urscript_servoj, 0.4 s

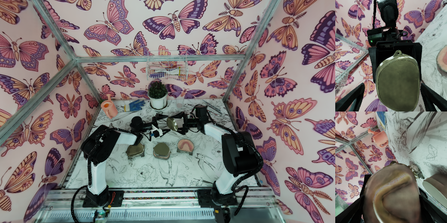R joints 10 102 59 3 -65 82, 375 -86 164, 17 95 -27, -51 -15 -85, 89. L joints -28 120 56 69 54 56, 369 -46 172, 15 -99 7, -48 -13 -87, 95. Camera -49 -48 798, 64 0 -77, -1 -100 -1
servoj([0.1731, 1.7767, 1.0343, 0.0552, -1.1310, 1.4292]) # right
rq_move(17) # right
servoj([-0.4890, 2.0992, 0.9839, 1.2097, 0.9344, 0.9847]) # left
rq_move(1) # left

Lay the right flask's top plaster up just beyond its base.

servoj([0.1357, 1.7703, 1.2295, -0.4343, -0.9282, 0.9446]) # right
rq_move(95) # right
servoj([-0.4624, 2.0518, 0.9079, 1.1983, 0.9599, 0.9958]) # left
rq_move(0) # left
